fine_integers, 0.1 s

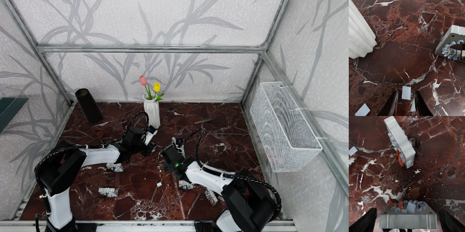R 284 -137 62, 56 1 -83, 0 -100 -2, 87. L 397 1 41, 55 -49 -67, -67 -75 0, 24. Camera -102 -110 867, 64 -1 -76, 0 -100 1
28390,-13669,6189,-29886,142,-9232,8665,39741,59,4098,24627,-9393,10903,2417

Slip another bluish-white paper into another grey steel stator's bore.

27841,-13739,8303,-30097,-103,-8796,8782,39741,59,4099,24627,-9393,10903,2540
